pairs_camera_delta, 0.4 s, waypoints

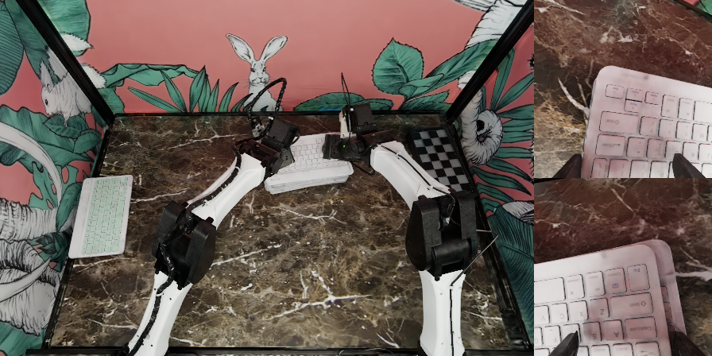R 201 -83 946, -19 -4 98, 98 9 19, 67. L 14 -58 924, 4 -10 99, 92 -39 -8, 66. Camera 865, -2 -48 -88

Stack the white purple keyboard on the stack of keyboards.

R: position x=+29 y=-12 z=-2 rotation rx=-0.2 ry=-4.3 rz=-0.6 grip=-1 | L: position x=-23 y=+3 z=+4 rotation rx=-0.6 ry=-0.1 rz=+0.8 grip=-1
